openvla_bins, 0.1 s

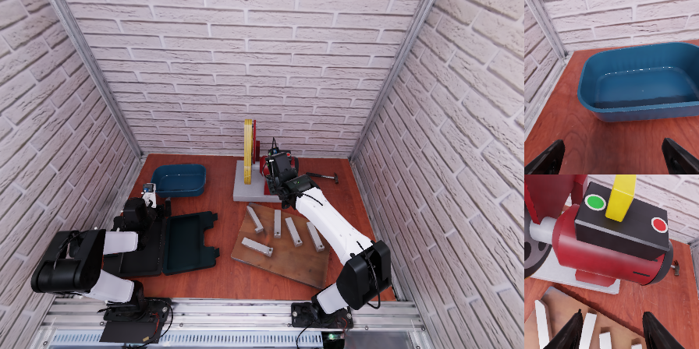R 73 14 822, 4 -14 99, 96 -26 -7, 52. L -437 105 932, -12 -44 89, 99 6 16, 89. Camera 887, 3 -65 -76

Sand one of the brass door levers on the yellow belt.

132 138 127 125 125 129 147 128 128 128 128 128 128 255
